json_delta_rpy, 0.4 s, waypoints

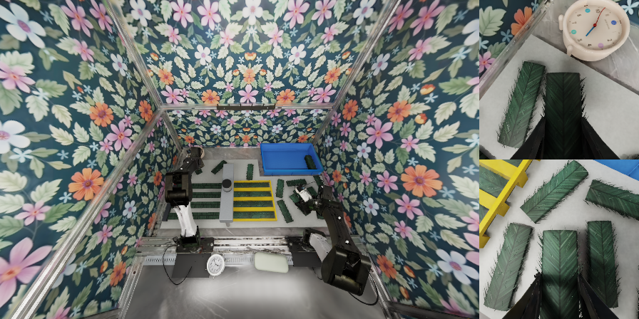R 205 -303 80, 45 26 -85, 50 -87 -1, 38. L 493 384 78, 50 32 -81, 53 -85 -1, 38. Camera -119 63 898, 63 0 -77, -1 -100 0

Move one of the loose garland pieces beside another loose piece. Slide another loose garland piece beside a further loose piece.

{"right": {"position": {"x": 0.3, "y": -0.1, "z": 0.4}, "grip": 0.26}, "left": {"position": {"x": -4.1, "y": 61.3, "z": -17.4}, "rotation": {"roll": 0.2, "pitch": -0.3, "yaw": -10.0}, "grip": 0.27}}
